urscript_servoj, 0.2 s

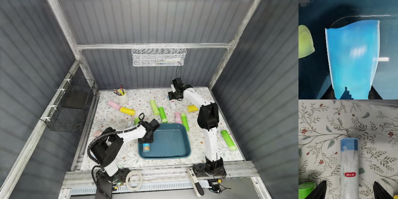R joints 16 132 119 -47 5 8, 547 -160 111, 48 5 -88, 12 -99 0, 71. L joints -49 96 56 -45 -5 -47, 207 93 35, 11 0 -99, -3 -100 0, 34. Camera -124 90 908, 63 -4 -77, -6 -100 0
servoj([0.2866, 2.3057, 2.0704, -0.8266, 0.0910, 0.1315]) # right
rq_move(68) # right
servoj([-0.8567, 1.6837, 0.9773, -0.7892, -0.0909, -0.8159]) # left
rq_move(166) # left

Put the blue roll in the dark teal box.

rq_move(72) # right
servoj([-0.8664, 1.6923, 0.9729, -0.7700, -0.1045, -0.8324]) # left
rq_move(255) # left
